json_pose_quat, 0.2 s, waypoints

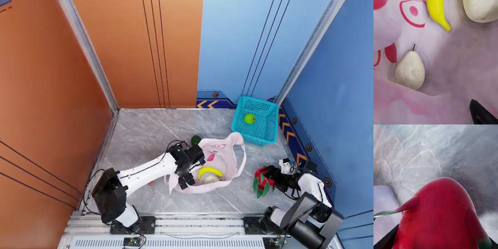R 208 -352 71, 46 36 -81, -39 -74 -55, 84. L 191 82 125, 14 -2 -99, -88 -47 -12, 92. Camera -124 66 905, 63 -1 -78, 0 -100 1
{"right": {"position": [0.208, -0.352, 0.071], "rotation": [0.250, -0.914, 0.264, -0.179], "gripper": 0.084}, "left": {"position": [0.191, 0.082, 0.125], "rotation": [0.030, -0.854, 0.515, -0.066], "gripper": 0.092}}

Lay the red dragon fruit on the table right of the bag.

{"right": {"position": [0.214, -0.346, 0.068], "rotation": [0.287, -0.905, 0.247, -0.194], "gripper": 0.078}, "left": {"position": [0.192, 0.075, 0.124], "rotation": [0.035, -0.846, 0.527, -0.074], "gripper": 0.093}}
